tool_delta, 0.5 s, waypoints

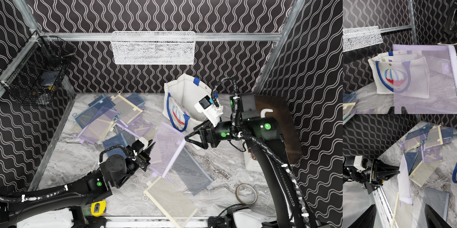R 75 541 353, -82 52 24, 50 42 76, 70. L -74 643 373, 59 10 80, 79 18 -59, 11. Camera 885, 0 78 63, 100 0 0

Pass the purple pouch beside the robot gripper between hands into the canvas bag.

R502501571500500499501 L499500500500500500489
